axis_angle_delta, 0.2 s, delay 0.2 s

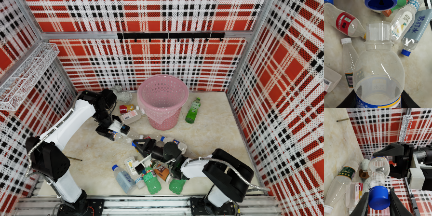R 229 47 189, 42 91 0, 8 -3 100, 29. L 282 157 185, -10 -20 -97, -91 42 1, 48. Camera -122 -72 878, 64 0 -77, -1 -100 0

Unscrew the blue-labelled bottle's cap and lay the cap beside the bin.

right position: 0.1 -2.9 -0.4; rotation: -0.17 0.86 -0.48 7.6; gripper: 0.0
left position: 0.3 -0.5 1.2; rotation: -0.02 -0.53 0.85 3.3; gripper: 0.6
